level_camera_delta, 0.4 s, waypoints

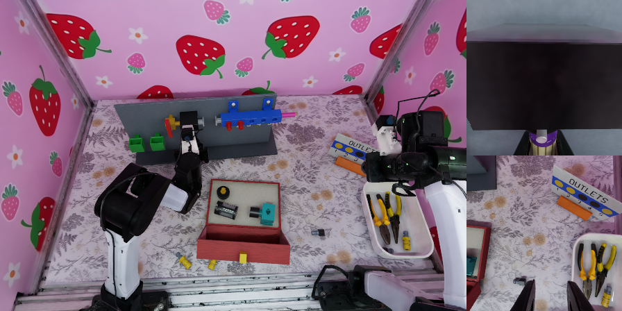R 350 610 366, -2 86 50, 100 0 4, 32. L -131 755 564, -10 9 99, 99 0 10, 19. Camera 874, 1 84 55, 100 -1 0

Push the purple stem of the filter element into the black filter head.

R500500500500500500501 L499486500500501500481
